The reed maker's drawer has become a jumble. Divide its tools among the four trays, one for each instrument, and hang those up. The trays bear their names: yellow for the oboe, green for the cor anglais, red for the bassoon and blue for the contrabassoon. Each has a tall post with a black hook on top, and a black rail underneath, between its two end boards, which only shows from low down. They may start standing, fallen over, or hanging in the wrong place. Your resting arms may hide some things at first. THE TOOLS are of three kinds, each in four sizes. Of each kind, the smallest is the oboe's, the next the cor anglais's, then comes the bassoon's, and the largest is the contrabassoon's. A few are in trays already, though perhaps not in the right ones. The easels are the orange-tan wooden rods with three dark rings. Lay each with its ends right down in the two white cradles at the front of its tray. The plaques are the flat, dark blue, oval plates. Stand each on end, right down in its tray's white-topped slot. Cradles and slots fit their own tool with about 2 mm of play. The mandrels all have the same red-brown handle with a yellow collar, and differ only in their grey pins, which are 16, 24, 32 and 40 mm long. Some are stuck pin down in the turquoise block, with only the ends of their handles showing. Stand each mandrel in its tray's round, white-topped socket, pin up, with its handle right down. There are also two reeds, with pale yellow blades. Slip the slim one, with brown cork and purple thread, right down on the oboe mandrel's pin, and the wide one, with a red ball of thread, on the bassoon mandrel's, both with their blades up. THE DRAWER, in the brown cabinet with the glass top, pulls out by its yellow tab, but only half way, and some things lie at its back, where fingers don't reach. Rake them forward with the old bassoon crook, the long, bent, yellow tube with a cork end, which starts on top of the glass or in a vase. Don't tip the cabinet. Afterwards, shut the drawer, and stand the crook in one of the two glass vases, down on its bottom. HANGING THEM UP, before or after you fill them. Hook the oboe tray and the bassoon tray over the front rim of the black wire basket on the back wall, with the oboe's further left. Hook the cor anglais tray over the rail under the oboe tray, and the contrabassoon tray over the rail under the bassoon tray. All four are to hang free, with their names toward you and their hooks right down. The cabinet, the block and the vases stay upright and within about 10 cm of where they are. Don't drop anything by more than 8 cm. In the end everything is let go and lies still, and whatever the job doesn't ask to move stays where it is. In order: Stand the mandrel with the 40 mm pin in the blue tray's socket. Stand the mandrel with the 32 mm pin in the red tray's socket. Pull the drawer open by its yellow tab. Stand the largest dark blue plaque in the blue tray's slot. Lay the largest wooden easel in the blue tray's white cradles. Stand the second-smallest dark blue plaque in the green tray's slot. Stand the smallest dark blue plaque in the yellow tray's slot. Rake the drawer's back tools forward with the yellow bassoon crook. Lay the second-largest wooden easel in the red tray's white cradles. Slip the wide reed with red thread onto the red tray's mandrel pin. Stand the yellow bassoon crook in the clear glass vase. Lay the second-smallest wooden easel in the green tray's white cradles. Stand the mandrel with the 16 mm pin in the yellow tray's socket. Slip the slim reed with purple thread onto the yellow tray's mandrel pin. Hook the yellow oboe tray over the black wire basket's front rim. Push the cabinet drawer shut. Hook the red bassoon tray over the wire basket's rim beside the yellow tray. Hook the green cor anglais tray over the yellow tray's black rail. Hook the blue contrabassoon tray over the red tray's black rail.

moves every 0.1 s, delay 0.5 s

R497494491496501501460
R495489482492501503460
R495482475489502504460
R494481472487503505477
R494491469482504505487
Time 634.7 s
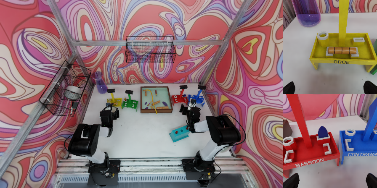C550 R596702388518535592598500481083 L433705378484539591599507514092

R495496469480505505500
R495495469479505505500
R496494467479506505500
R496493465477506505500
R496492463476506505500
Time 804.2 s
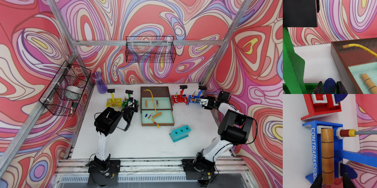C550 R623698395485567573518429568028 L483698398523508597597497477017

L499510499
L499510499
L499510499497500502500
L499510499497500502500
L499510500497500502500
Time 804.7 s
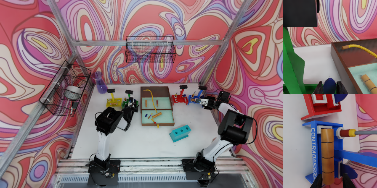C550 R623698395485567573518429568028 L483698398523507597597497477017

L499509500497500502500
L499509499497500502500
L499509499497500501500
L499509499497500501500
L499509499497500501500
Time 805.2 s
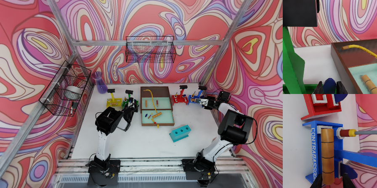C550 R623698395485567573518429568028 L483698398523506597597497477017

L499509499497500501500
L499508499497500501500
L499508499497500501500
L499508499497500501500
L499508499
L500507499
L500506499
L500506499
L499506499
L499506499
L500506499
L500506499
L499506499
L499505499
L499505499
L500505499
L500505499
L499508499
L498511499497500502500
L498514499496500502500
L499514499496500502500
L499514499496500502500
L499514499496500502500
L499514499496500502500
L499514499496500502500
L499514499495500502500
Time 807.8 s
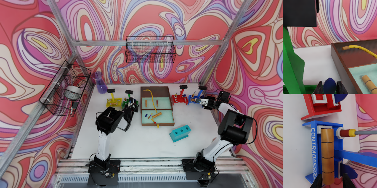C550 R623698395485567573518429568028 L483698398523505597597497477017

L499514499495500502500
L499514499495500502500
L499514499495500502500
L499514499495500502500
L499514498495500503500
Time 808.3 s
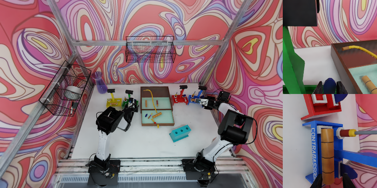C550 R623698395485567573518429568028 L483698398523505597597497477017

L499514498495500503500
L499514498495500502500
L499514499495500502500
L499505499496500502500
L500497499498500501500
L500496499
L500496499
L499496499
L499496499
L498498497498500501500
L498499495497500501500
L498499496497500501500
L498499496
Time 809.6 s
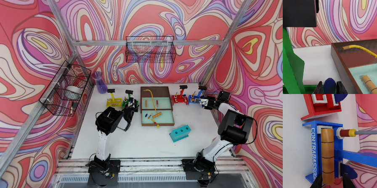C550 R623698395485567573518429568028 L483698398523506597597497478017

L498499497
L498499497
L498499497
L498499497
L498499497
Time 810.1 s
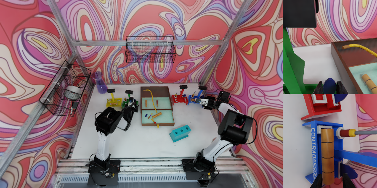C550 R623698395485567573518429568028 L483698398523508597597498478017

L498499497
L499499497
L498499497
L498499497
L498499497
L498499497
L498498496
L498498496497500499500
L498498496
L498498497
L498498497
L499495499
L501480503506500497500
L501480503506500497500
L501481503506500497500
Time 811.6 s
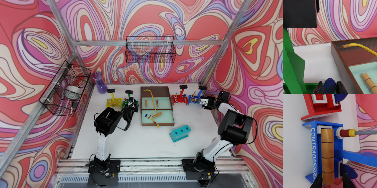C550 R623698395485567573518429568028 L482699397522511597597497478017

L501483503506500497500
L501483503506500497500
L500483503506500497500
L500484503506500497500
L500484503506500497500
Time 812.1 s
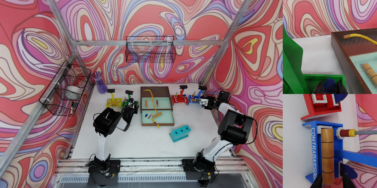C550 R623698395485567573518429568028 L482703396523517596597498477017

L500484503506500498500
L500482501508502498500
L499481499510504498500
L500481499509504498500
L501484500508503499500
L502487501506502500500
L503489501505502500500
L503491500504502500500
L503492500504502501500
L503493500504501501500
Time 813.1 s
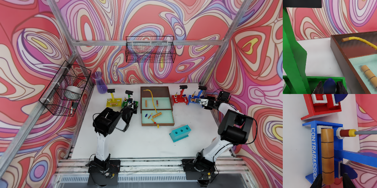C550 R623698395485567573518429568028 L481701396525513596597496475017

L502494501503501500500
L502496501
L501498501
L501501501
L501502501
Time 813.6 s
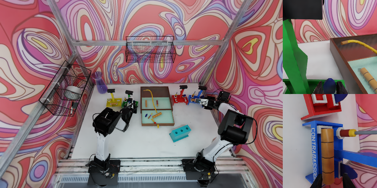C550 R623698395485567573518429568028 L481699396526510596596497474017

L500502501
L500502501
L500502501
L500502501
L500502501
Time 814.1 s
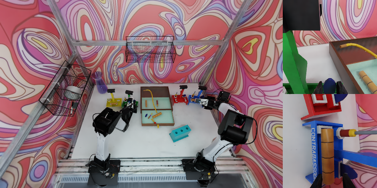C550 R623698395485567573518429568028 L482698396527508596596497473017

L500502501
L500502500
L500503500
L500503500
L500503500
L500505499499500501500
L501507499499500502500
L501509499
L501510499
L501507499
L501506499
L501506499
L500506500
L501507500
L501507501
L500509500
L499511500
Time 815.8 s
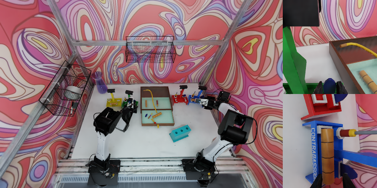C550 R623698395485567573518429568028 L482698396527507596596498473017

L500511499
L500511499
L499511498497500502500
L499508498
L499505498
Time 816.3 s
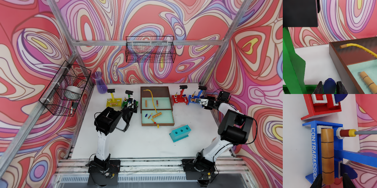C550 R623698395485567573518429568028 L482698397527505596596498473017

L500504498
L500504498
L499504498
L499503498
L499503498
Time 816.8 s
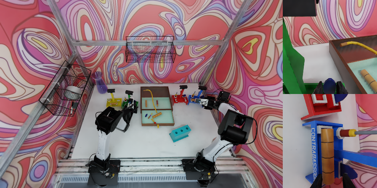C550 R623698395485567573518429568028 L482700397527507596596499473017

hold
hold
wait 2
L500500498500502499500
L500502496500504499500
L501501496500504499500
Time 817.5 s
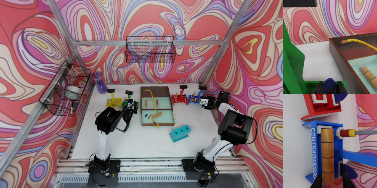C550 R623698395485567573518429568028 L482702396527508596596499473017

L501500498501503499500
hold
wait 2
L501491500
L500482500
L500481500
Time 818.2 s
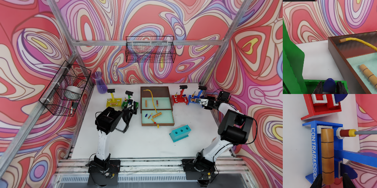C550 R623698395485567573518429568028 L482702395529509595596499471017

L500481500
L500482502
L500483502
L499485500503501499500
L499486497504503498500
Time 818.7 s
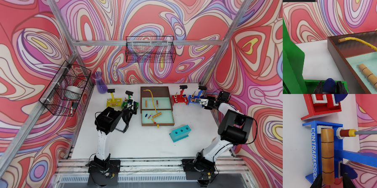C550 R623698395485567573518429568028 L482702395530510595595499470017

L499487496504504498500
L499485497504503498500
L500484500505502498500
L500482501505501498500
L500482501505500498500
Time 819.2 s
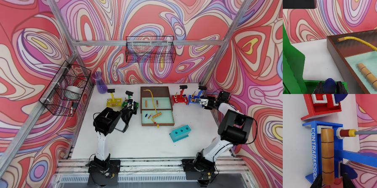C550 R623698395485567573518429568028 L482702394532512594595499468017

L500482501505500498500
L500482502505500498500
L500483502505500498500
L500484502504500498500
L500488502504500499500
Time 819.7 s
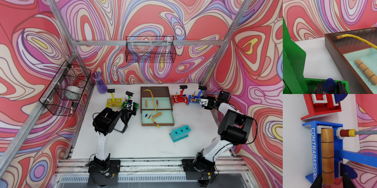C550 R623698395485567573518429568028 L482703393534512593594499466017

L500493502
L500497501
hold
hold
hold
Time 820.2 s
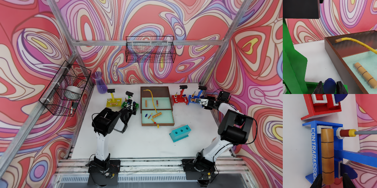C550 R623698395485567573518429568028 L482699393534508594594498466017

L501500499498502500500
L502499497497504501500
L503497495497505500500
L503497493497506501500
L503503491495507501500
L501509490494507502500
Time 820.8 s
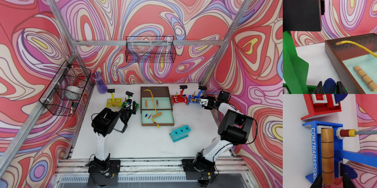C550 R623698395485567573518429568028 L482698393535507593594499465017

L499510491494506502500
L498509492494505502500
L499509494495503501500
L500508495496502501500
L501509496496501501500
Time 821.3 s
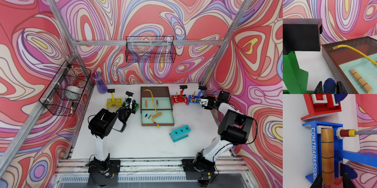C550 R623698395485567573518429568028 L482694392540506591592498460017

L501510496496501501500
L500509496496501501500
L500509497496501501500
L500508497497500501500
L500504499
